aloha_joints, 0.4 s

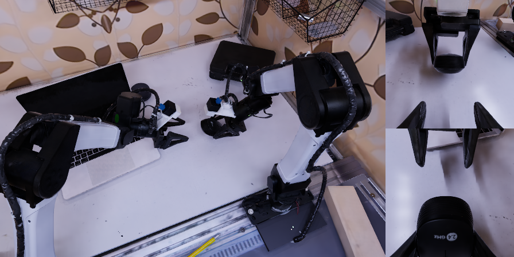R joints -10 95 45 -37 -46 -86, 274 -227 52, 16 71 -69, 98 -22 1, 58. L joints -40 127 71 17 55 31, 293 -122 66, -19 -91 -36, -98 19 3, 56. Camera -117 3 715, 52 -20 -83, -36 -93 0
[-0.700, 2.217, 1.241, 0.298, 0.953, 0.541, 0.61, -0.171, 1.653, 0.789, -0.641, -0.805, -1.503, 0.62]

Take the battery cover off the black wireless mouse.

[-0.723, 2.258, 1.277, 0.348, 0.957, 0.504, 0.60, -0.142, 1.699, 0.773, -0.566, -0.888, -1.464, 0.18]
